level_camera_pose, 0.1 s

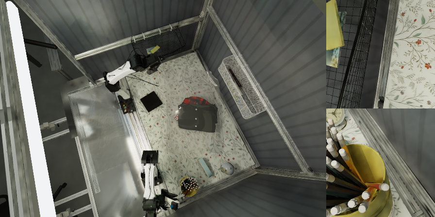R 72 1158 -228, 86 51 1, -8 16 -98, 21. L -83 1027 640, 20 76 62, 43 50 -75, 69. Camera 1375, 0 96 29, 100 0 0
R518789193586551501492516402021 L479757410520576562543550425069

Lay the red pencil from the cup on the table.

R520790193588547503493520402020 L484754416527577558547543422070
